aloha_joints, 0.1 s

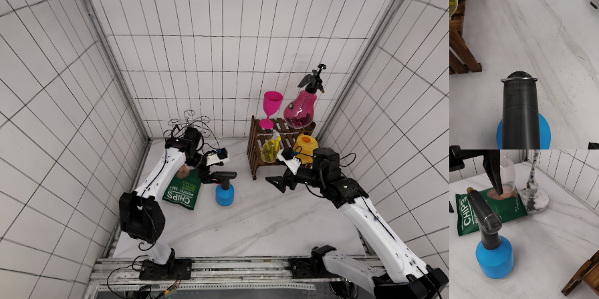R joints 17 62 64 -33 -33 -21, 278 -119 318, 52 73 -44, 83 -56 5, 92. L joints -16 98 94 -69 46 67, 311 87 252, -1 -75 -66, -100 2 -1, 81. Camera -117 84 894, 65 -2 -76, -1 -100 2
[-0.288, 1.703, 1.637, -1.202, 0.809, 1.178, 0.87, 0.304, 1.075, 1.116, -0.583, -0.568, -0.365, 0.99]

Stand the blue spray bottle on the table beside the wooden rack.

[-0.317, 1.703, 1.577, -1.101, 0.787, 1.113, 0.87, 0.304, 1.075, 1.116, -0.583, -0.568, -0.365, 1.00]
